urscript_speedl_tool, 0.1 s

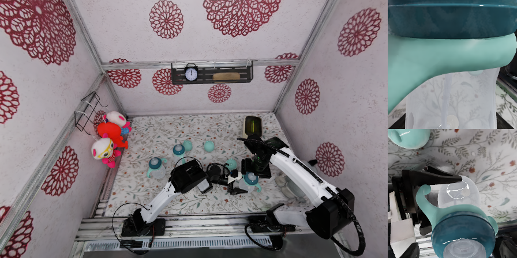R 264 735 329, -2 100 1, 98 2 -19, 78. L 258 850 325, 98 0 -22, -22 0 -98, 75. Camera 895, -1 76 64, 100 2 0

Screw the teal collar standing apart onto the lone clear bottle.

speedl(in_tool([0.149, -0.038, -0.149, 0.43, 0.92, -0.55]), a=5) # right
rq_move(45) # right
speedl(in_tool([0.000, 0.000, 0.000, 0.00, 0.00, 0.00]), a=5) # left
rq_move(80) # left
